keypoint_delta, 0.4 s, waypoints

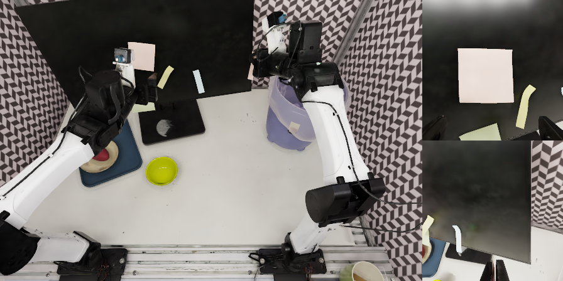R 123 457 576, -48 43 76, 88 22 43, 2. L -200 492 542, 11 18 98, 99 6 -13, 91. Camera 861, 1 84 55, 100 -1 0

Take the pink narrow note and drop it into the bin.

R549502510526520505520516498 L499500510495507502486500496
